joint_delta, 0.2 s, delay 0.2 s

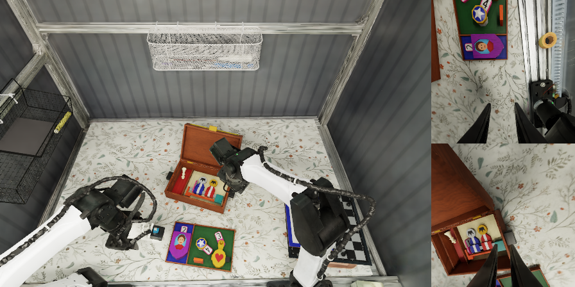R joints 34 101 76 -48 14 73, 341 -119 103, 36 -4 -93, -61 -77 -20, 22. L joints -34 63 53 -75 11 66, 127 181 133, -4 -20 -98, -99 17 1, 39. Camera -122 -49 882, 63 -1 -77, -2 -100 0

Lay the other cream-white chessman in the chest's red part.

R391391435432403526499 L500500500500500500499
